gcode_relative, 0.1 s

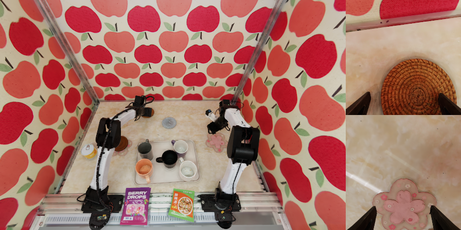R 402 -330 78, 17 13 -98, 54 -84 -2, 77. L 611 159 23, 64 -7 -76, -13 -99 -2, 92. Camera -126 -50 868, 64 -1 -77, -1 -100 1

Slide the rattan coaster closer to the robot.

T1 G91 G1 X0.0 Y0.0 Z0.0 A0.0 B0.0 C0.0 S77.7
T2 G91 G1 X-0.1 Y0.0 Z-0.3 A0.0 B0.0 C-0.2 S92.4
